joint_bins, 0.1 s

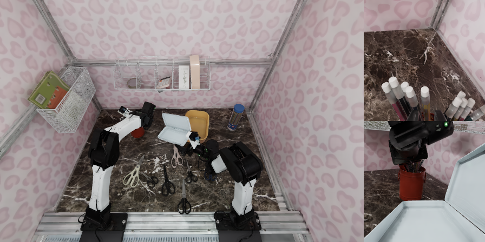R joints 23 110 32 80 -33 -4, 364 -51 158, 56 83 1, 83 -55 9, 86. L joints -19 129 103 -36 -62 -77, 525 276 150, 49 76 -42, 87 -41 28, 12. Camera -113 -59 885, 64 1 -77, 0 -100 -1

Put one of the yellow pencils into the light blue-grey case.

128 128 128 128 128 128 206 128 128 128 128 128 128 35
